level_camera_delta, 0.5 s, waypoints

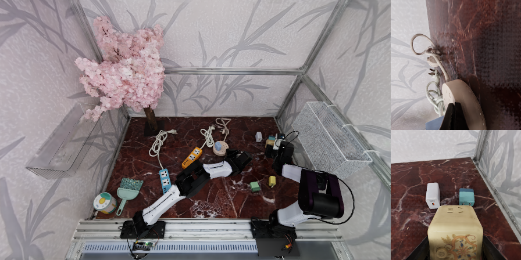R 462 788 530, 21 49 85, 97 -5 -22, 57. L 212 852 545, -4 42 91, 3 91 -42, 0. Camera 890, 0 77 64, 100 0 0

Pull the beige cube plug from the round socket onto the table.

R536544486512511502459 L491527492496501505500
